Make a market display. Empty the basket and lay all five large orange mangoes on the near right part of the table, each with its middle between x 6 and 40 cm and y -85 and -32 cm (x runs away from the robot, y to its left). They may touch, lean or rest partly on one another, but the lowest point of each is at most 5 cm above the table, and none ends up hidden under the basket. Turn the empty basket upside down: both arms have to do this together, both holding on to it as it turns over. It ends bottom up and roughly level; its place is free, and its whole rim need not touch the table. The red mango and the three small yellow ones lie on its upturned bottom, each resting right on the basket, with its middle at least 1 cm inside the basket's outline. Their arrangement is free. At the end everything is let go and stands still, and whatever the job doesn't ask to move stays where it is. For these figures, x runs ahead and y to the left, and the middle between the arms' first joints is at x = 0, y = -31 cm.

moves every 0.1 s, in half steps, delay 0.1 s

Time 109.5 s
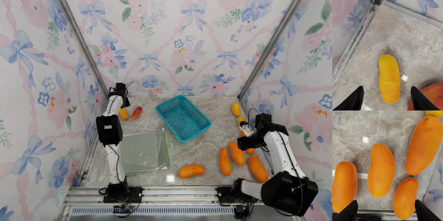C551 R614683337506598518598491518077 L417693419469584544588508547069

R445484581510494515491
R446484582510494515491
R444486583510494515491
R445486581510492515491
R445486581510492515491
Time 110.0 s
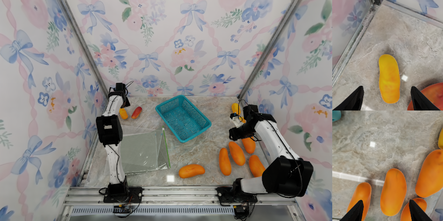C551 R605683350499598520597496523063 L417693419469584544588508547069

R444486583512492516491
R443486585512490516491
R441486584510490515491
R441484584509490516494
R439486583509490516500
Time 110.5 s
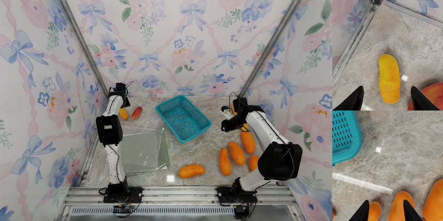C551 R593683367489597523595503530046 L417693419469584544588508547069

R440486581509488516500
R439488579509488516500
R438488580509488516500
R438488580509488516500
R438488580507488517500
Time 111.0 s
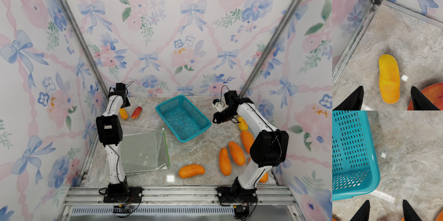C551 R584683380481595525593508537046 L417693419469584544588508547069

R438488580507488517500
R439490576507488517500
R438492569505486516500
R455494542502490513500
R459494539501490512500
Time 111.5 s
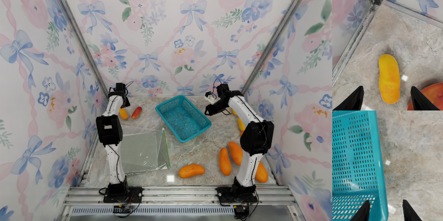C551 R572683397472591529589514544046 L417693419469584544588508547069

R463494535499490511500
R460492544501490512500
R468498526500492509500
R471502516498492508500
R475500514498492508500
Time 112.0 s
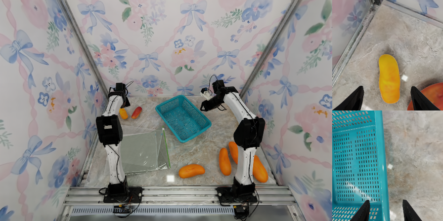C551 R568682403467590529587516547046 L417693419469584544588508547069

R475498521500492509500
R479500518499494506500
R479502514499494506500
R480500512499494506500
R478500511499492506500
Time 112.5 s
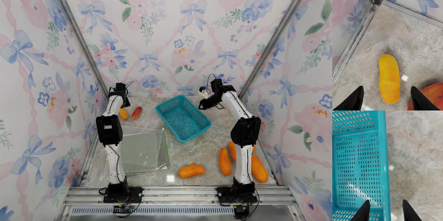C551 R565682407465589529585518549046 L417693419469584544588508547069

R479500514499494506500
R484500509497494505500
R487502502497494505500
R490502497497496505500
R491502495498496504500
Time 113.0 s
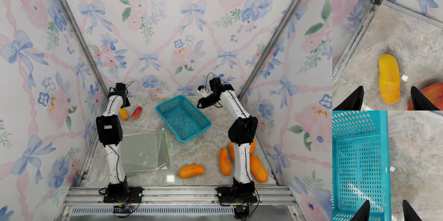C551 R563682409463588529585519550046 L417693419469584544588508547069

R493502496498496504500
R493502496498496504500
R493502496
R495502497
hold
hold
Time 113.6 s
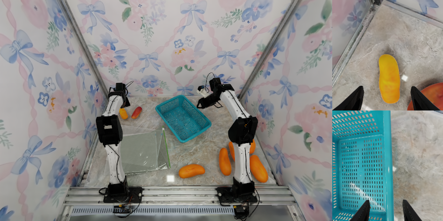C551 R562682409462588528584521550046 L417693419469584544588508547069

hold
hold
hold
hold
hold
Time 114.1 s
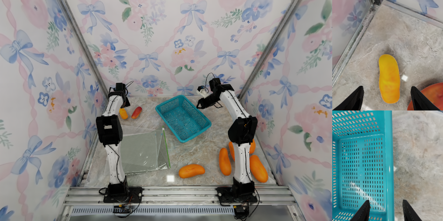C551 R562683409461588527583521551046 L417693419469584544588508547069

hold
hold
R495520509500498500500 L513494500505516496462
R490542515500496500500 L528490504510532494462
R482562520 L541482504513546493479
R476570523502494501500 L547458514522552494500
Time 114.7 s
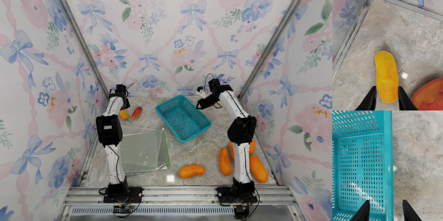C551 R561686409461588526583521552046 L420697418474586545591506540032

R474568522 L547440523530554496500
R475562525 L548438526531556497500
R480548521 L547446523533556497500
R486536517 L549452522532558499500
R492524511 L551456519532558499500
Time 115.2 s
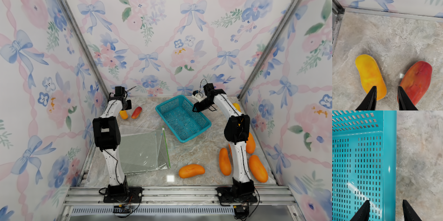C551 R556698413460588525581521555046 L430694418495581559600500508032

R495518509 L552452521536558501500
R497514505 L552448521538556502500
R498514504 L553446520539556503500
R500514500 L553444520541556504500
R502512501 L555444516543556505500
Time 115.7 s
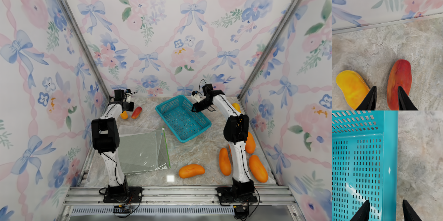C551 R556698414460588526581520555046 L438693419514573567598500479032

R502510501498504499460 L556446514545554506500
R503510499498504499460 L556444514545554506500
R503510499498504499474 L559444513546554507500
R504508500500500496487 L560442514548554508500
R512500499500502496487 L562446511548554508500
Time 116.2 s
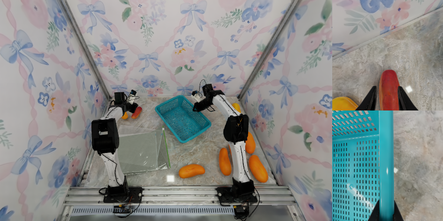C551 R555698414459587526582523553014 L446691420533561572587509452032

R519492499500506496487 L564450507547552510500
R532482499500512496490 L564454507549552510500
R547476498500520496490 L565462506547552510500
R565476494500530496490 L569468503547552510500
R580476491500538496490 L567478502547552510500
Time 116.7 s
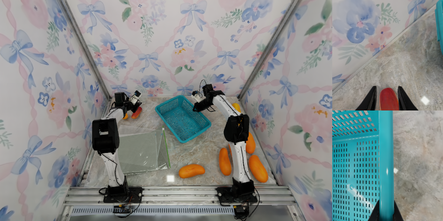C551 R556698413459587527583523551014 L455683422551544574569530434032

R596476491500548496490 L566492499544550510500
R604476493501556494490 L564502498543550509500
R606474493501560494490 L564504496543548509500
R602474492501564494490 L564500496545548509500
R597474489501566494490 L564494496547546510500
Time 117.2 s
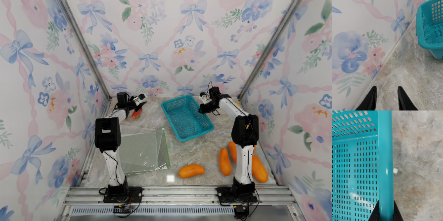C551 R567698410465587534591524533014 L464683423566533568550549428032

R593474487501568494490 L561490497549546510500
R588474484502568492490 L560484498552546510500
R582474483502568492490 L557480499554544509500
R574476481502564492490 L556480498554544509500
R568480480502562492490 L555484495553544508500
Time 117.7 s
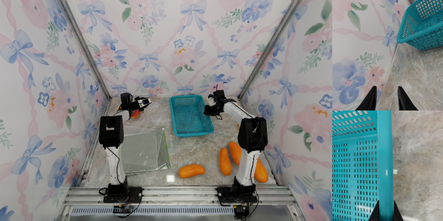C551 R576698405477588542597524504014 L473683423579521558530569434032

R558486481502558492490 L555488495553542508500
R549492481502554492490 L551490494553542508500
R543498484500544491490 L549494493553540508500
R537504486499536493490 L548496492553540508500
R532504488498528492490 L546498491551540507500
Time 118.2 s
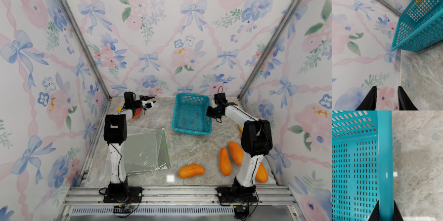C551 R580698402488587548595524482014 L482682425590510542511589455032

R532504488498524492490 L545502488551540507500
R532504488495522493490 L543504487552540505500
R532504488495520493490 L542508486550538504500
R530504487495518493532 L541510488550538504500
R530504487495516493532 L539512487550538504500
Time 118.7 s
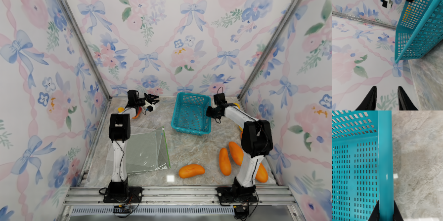C551 R580699402490586549595524478016 L489681426596504527501598480032

R525498486494514494525 L527512487535528503500
R511480501 L517512486520520502500
R502454496 L508514486508512502500
R502434488506498501500 L505512491504508500500
R500434491506496501500 L504514493500506500500
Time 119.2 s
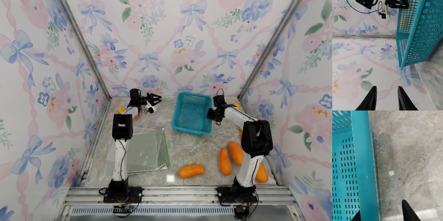C551 R584702398497590544593518469044 L493681425599502516498600499032

R499420493510496503500 L503514495
R497416496512496504500 L503514495
R494414499513496505500 L503512499
R494420506513494505500 L503506499
R492420511515494506500
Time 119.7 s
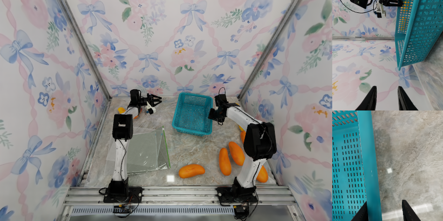C551 R585697394499591541594516468044 L493683424599502514498600498032

R492424514515494506500
R491426513515494506500
R492422514517494507500
R491422516518494505500
R491422516518494505500
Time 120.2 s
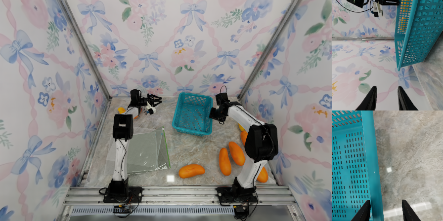C551 R585693392499591541594515468044 L493683424599502513498600498032

R491424516518494505500
R490430518517494507500
R490436518517494507500
R490438519517494507500
R490440519517494507500
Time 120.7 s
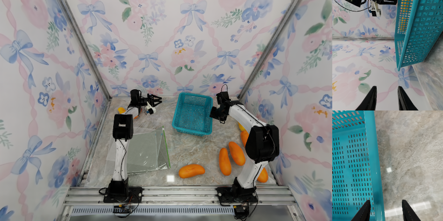C551 R585691391499591541594515468044 L493683424599502513498600498032

R489440521517494507500
R489440521519494508500
R490446519517494507500
R491464513512496504500
R494486511505496503500
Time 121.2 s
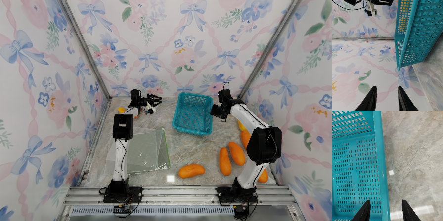C551 R585684393497589546593519469044 L493683424599502513498600498032

R496504507
R498510504
R499510502
R501510503
R502510501
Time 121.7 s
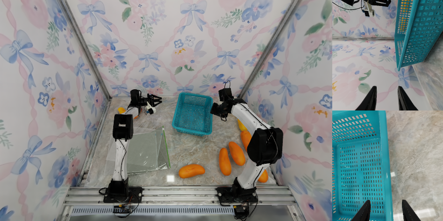C551 R584682394496588548594520471044 L493683424599502513498600498032

R502510501
R500510500
R500510500
R500510500
R500510500
R500506500
hold
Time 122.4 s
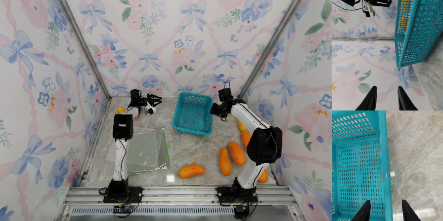C551 R584683394496588547594520471044 L493683424599502513498600498032

hold
hold
R502498501508486502488 L522504498500506500500
R504496502516472504488 L543510496500512500500
R504496502523460503492 L561528492500516500500
R502484501529454505500 L570560488493516501500
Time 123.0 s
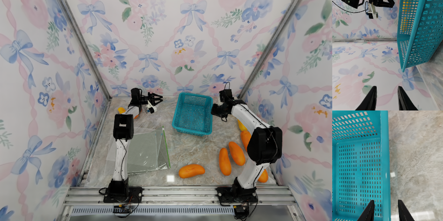C551 R585686395492587548595521477033 L496679425599501511498600503032

R493464508539450503500 L569590485486514501500
R490456510545448501500 L562598486485512503500
R490460510547448501500 L559588487489510503500
R490464510547448498500 L559576488493510501500
R492466511548448496500 L538560493495506502500
